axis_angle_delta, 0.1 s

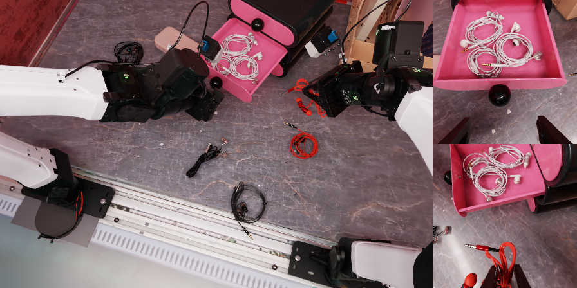R 317 -155 153, 36 58 -73, 82 -57 -4, 14. L 276 56 123, 69 -28 -66, -38 -92 -1, 65. Camera -89 -65 704, 39 11 -92, 27 -96 0

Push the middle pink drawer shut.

right position: 0.1 -0.4 1.1; rotation: -0.29 -0.52 -0.80 1.7; gripper: 0.0
left position: -0.2 0.4 -0.3; rotation: 0.10 -0.45 0.89 1.0; gripper: 6.4
